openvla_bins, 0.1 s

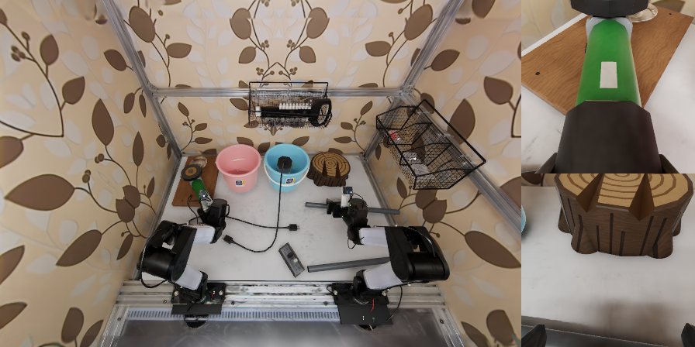R 369 131 943, -1 -40 92, 100 -3 0, 93. L -247 149 935, -45 -29 85, 85 -43 30, 62. Camera 888, -1 -63 -77

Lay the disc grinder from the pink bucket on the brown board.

128 128 128 128 128 128 255 128 128 128 128 128 128 154
